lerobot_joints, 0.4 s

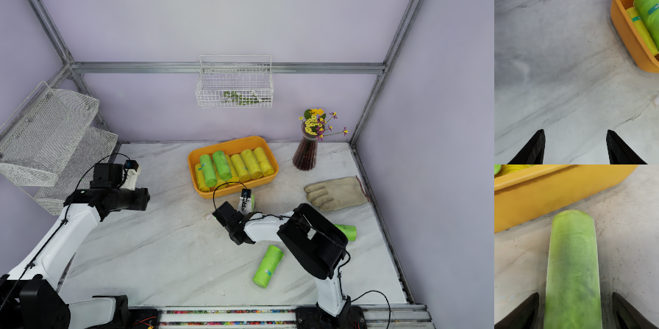R joints 49 111 59 -10 37 48, 341 -60 24, 69 -12 -72, -16 -99 1, 71. L joints -1 74 58 -39 2 4, 337 293 167, 56 -5 -83, -9 -100 0, 58. Camera -114 -58 883, 63 -1 -77, -1 -100 0
{"right_j1.pos": 49.1, "right_j2.pos": 111.1, "right_j3.pos": 59.0, "right_j4.pos": -10.5, "right_j5.pos": 37.2, "right_j6.pos": 48.4, "right_grip.pos": 75, "left_j1.pos": -0.6, "left_j2.pos": 74.0, "left_j3.pos": 57.6, "left_j4.pos": -39.3, "left_j5.pos": 2.4, "left_j6.pos": 3.8, "left_grip.pos": 61}

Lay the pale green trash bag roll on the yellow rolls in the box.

{"right_j1.pos": 49.2, "right_j2.pos": 111.0, "right_j3.pos": 59.0, "right_j4.pos": -10.4, "right_j5.pos": 36.7, "right_j6.pos": 48.2, "right_grip.pos": 76, "left_j1.pos": -0.6, "left_j2.pos": 74.1, "left_j3.pos": 57.6, "left_j4.pos": -39.3, "left_j5.pos": 2.4, "left_j6.pos": 3.8, "left_grip.pos": 62}
